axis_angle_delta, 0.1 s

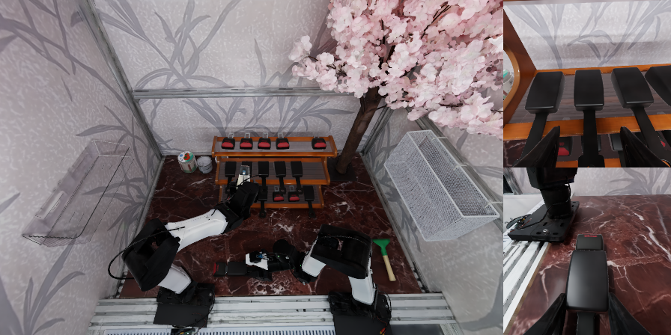R 94 93 28, -11 92 -37, 99 11 -3, 46. L 379 114 190, 93 1 -37, 0 -100 -2, 63. Camera -125 51 905, 63 5 -77, 6 -100 -1

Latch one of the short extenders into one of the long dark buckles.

right position: 0.1 0.5 0.4; rotation: 0.95 -0.32 -0.05 1.8; gripper: 0.0
left position: 0.4 0.0 0.5; rotation: -0.20 -0.47 0.86 1.9; gripper: 6.2
